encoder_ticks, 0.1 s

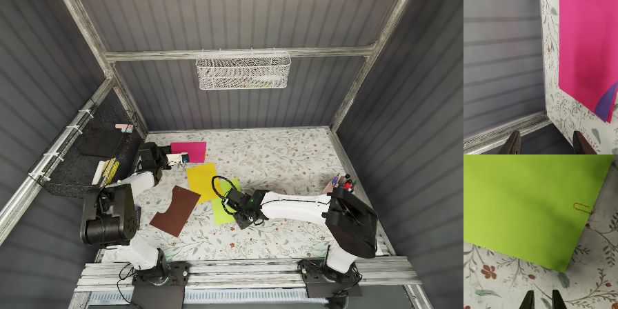R joints 59 102 63 -40 8 28, 190 -11 46, 21 11 -97, 53 -85 1, 17. L joints 7 97 52 16 9 95, 482 332 143, 88 -6 -48, -48 3 -88, 46. Camera -79 23 821, 62 2 -79, -1 -100 -3
2723,3203,2761,1598,2135,2365,17,2124,3157,2644,2235,2151,3124,46

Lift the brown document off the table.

2764,3269,2877,1591,2159,2378,17,2141,3113,2642,2208,2189,3143,46
